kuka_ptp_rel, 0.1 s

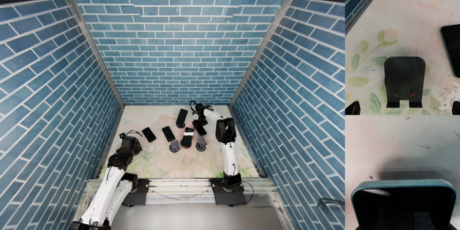R joints 14 137 114 -65 -1 -10, 457 -191 21, 3 2 -100, 39 -92 -1, 71. L joints -9 38 34 -49 -21 -29, 208 335 149, 62 28 -74, 45 -89 3, 93. Camera -115 51 871, 64 -1 -77, -1 -100 0

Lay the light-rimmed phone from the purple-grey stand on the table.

R: PTP_REL {A1 0.00, A2 -0.19, A3 -0.44, A4 0.30, A5 -0.04, A6 -0.10}
R: GRIP(58.1)
L: GRIP(93.2)
